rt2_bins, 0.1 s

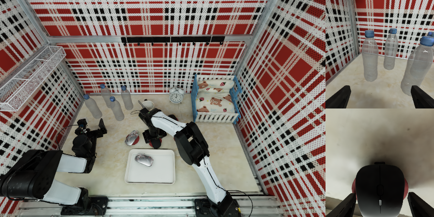R 340 -4 23, 1 0 -100, 38 -92 1, 73. L 372 339 157, 97 23 -4, 24 -97 4, 86. Camera -49 -60 796, 64 1 -77, 1 -100 0

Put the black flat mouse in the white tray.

0 128 128 128 128 128 128 37 128 128 128 128 128 128 0
